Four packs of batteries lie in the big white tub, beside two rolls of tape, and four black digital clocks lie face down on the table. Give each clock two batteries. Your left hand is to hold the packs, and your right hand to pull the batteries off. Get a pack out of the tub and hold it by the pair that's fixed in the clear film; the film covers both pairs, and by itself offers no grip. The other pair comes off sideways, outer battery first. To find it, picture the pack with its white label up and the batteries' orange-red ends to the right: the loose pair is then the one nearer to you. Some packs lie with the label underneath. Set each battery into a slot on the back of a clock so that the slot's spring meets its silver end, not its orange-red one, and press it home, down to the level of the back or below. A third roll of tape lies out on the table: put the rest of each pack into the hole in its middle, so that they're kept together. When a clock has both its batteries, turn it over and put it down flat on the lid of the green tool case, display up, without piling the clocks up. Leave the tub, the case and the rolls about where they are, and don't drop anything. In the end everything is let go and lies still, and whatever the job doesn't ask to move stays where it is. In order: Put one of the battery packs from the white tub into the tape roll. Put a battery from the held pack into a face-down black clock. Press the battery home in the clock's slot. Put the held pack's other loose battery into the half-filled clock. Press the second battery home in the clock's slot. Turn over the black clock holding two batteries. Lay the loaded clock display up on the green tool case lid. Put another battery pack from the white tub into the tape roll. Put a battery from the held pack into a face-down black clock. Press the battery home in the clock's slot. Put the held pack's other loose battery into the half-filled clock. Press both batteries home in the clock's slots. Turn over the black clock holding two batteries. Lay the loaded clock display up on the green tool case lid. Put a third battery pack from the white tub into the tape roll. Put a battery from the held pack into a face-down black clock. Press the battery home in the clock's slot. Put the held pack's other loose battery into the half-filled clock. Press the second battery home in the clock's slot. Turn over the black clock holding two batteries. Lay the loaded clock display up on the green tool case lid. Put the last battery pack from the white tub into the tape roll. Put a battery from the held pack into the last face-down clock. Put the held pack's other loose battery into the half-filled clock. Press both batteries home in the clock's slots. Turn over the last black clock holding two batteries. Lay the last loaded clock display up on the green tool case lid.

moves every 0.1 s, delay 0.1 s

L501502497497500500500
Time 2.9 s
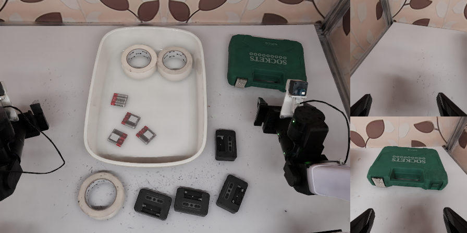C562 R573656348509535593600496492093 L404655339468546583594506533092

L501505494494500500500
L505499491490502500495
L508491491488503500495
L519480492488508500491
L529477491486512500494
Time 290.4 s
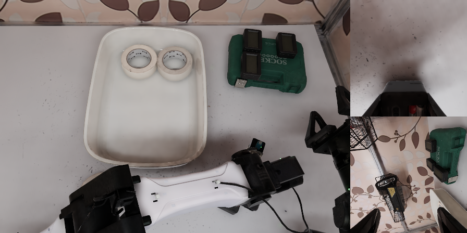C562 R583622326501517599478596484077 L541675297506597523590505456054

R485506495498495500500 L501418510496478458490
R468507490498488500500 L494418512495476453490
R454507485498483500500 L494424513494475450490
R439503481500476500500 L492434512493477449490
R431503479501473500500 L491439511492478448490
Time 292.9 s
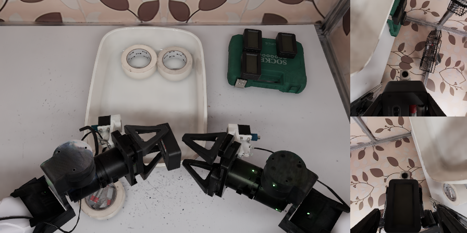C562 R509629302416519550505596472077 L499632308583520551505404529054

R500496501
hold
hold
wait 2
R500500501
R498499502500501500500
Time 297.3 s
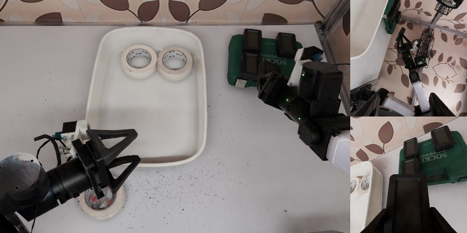C562 R563642353491555583592537486054 L486622300583519552504404528070

R558522543488493471490
R550521537490496479490
R543520533492498485490
R529521520495499492490
R518523510497500496490
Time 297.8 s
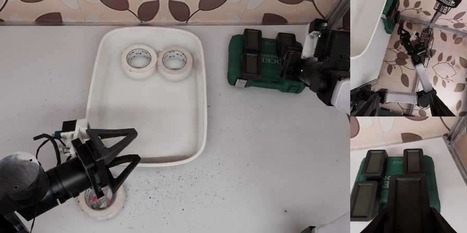C562 R584648374508564577599503487054 L486621300584518552504404527070

R509522500497500498490
R505518498
R504513497
R504512496
R504514494497500500490
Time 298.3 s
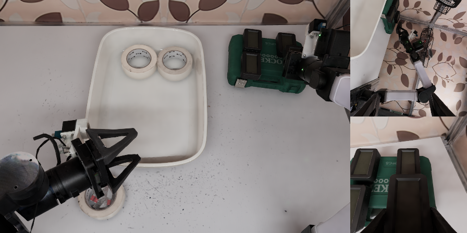C562 R588652377510564576599499488054 L486621300584518552504404527070

R504515494496500500490
R504515494496500500490
R503514494497500500490
R501510495
R500505497
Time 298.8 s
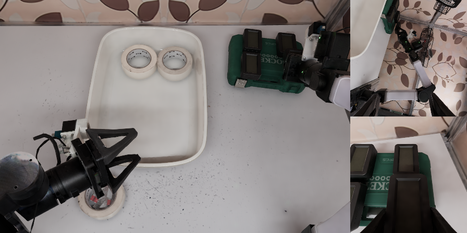C562 R589655376511566574599498487054 L486621300584518552504404527070

hold
R500498501
hold
hold
hold
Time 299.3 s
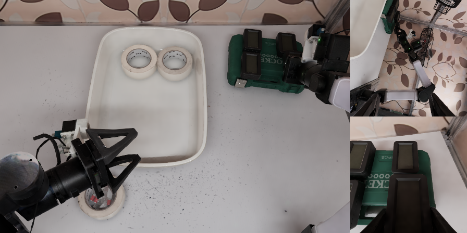C562 R589655376511566574599498487054 L486621300584518552504404527070

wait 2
R499500500501500500490
R497502499
R496504499
R495504499501499500490
R496504500
R496506501
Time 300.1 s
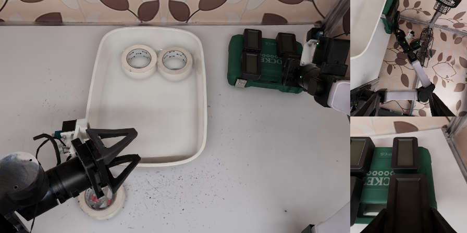C562 R589657375511566574599498487054 L486621300584518552504404527070

R497506501
R497507501
R496509500
R497508500
R497509500
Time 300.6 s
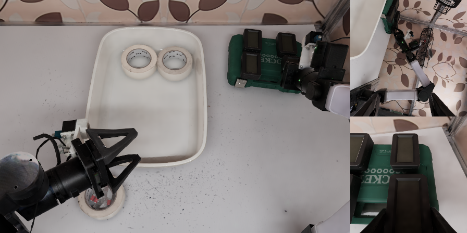C562 R589660374511565575599498487054 L486621300584518552504404527070

R497509501
R497508501
R497509500
R496509499499499500490
R496508499
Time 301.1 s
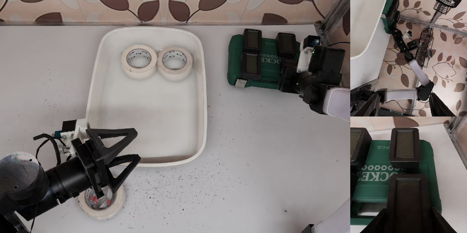C562 R589662374511565575599498487054 L486621300584518552504404527070

R497507498
R496507498
R496507497
R496507497
R496507497
R496507497
R497507497
R497507497
R497507497
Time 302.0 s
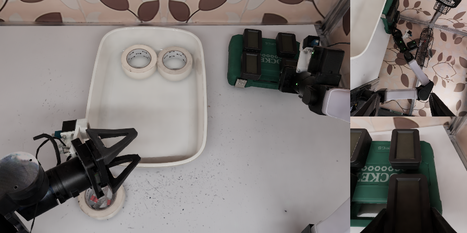C562 R589662374511564576599498488054 L486621300584518552504404527070

R498506497
R498506497
R500500500500500500490
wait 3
R500500500500500500514
R500500500500500500512
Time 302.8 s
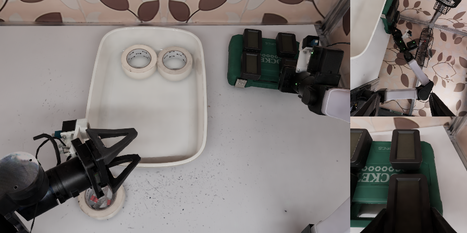C562 R589662375511564576599497488054 L486621300584518552504404527070

R500500500500500500510
R501495502
R502490504503500500500
R502490504503500500500
R502490503
R501489502502500500500
R501484500501500500500
R501479499500500500500
R500468496
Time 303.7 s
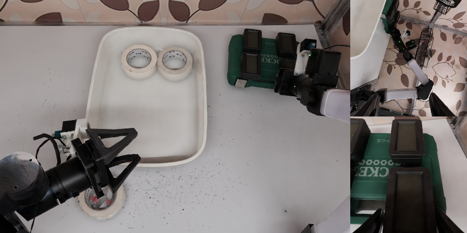C562 R588665373511567573599497488066 L486621300584518552504404527070

R500458496500500500500
R500448493
R499444489
R498449486503500500500
R498454485503500500500
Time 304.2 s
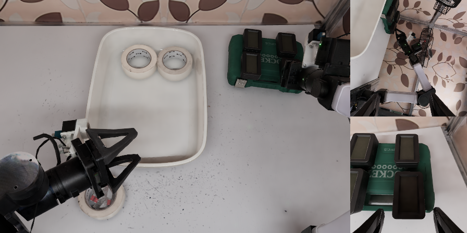C562 R588654370510568573599497488066 L486621300584518552504404527070

R499464490504500500500
R499469495504500499500
R500476499504500500500
R500481501503500500500
R500482502504500500500
